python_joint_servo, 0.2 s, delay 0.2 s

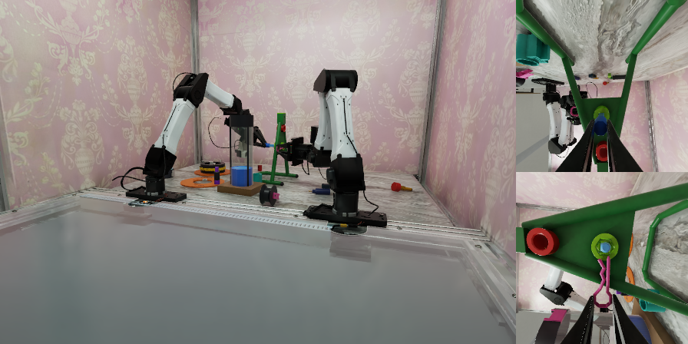R joints 24 111 30 86 -43 89, 321 -29 143, 37 93 3, 8 -1 -100, 23. L joints -13 123 103 -59 58 -100, 400 63 149, -9 -85 -52, 99 -13 4, 16. Camera -796 -343 273, 92 33 -19, 34 -94 0
right.servo_j([0.427, 1.936, 0.518, 1.504, -0.755, 1.547])
right.gripper.move(0.023)
left.servo_j([-0.227, 2.141, 1.797, -1.022, 1.010, -1.750])
left.gripper.move(0.016)

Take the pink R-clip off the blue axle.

right.servo_j([0.436, 1.907, 0.491, 1.510, -0.750, 1.559])
right.gripper.move(0.000)
left.servo_j([-0.227, 2.143, 1.797, -1.021, 1.012, -1.750])
left.gripper.move(0.000)
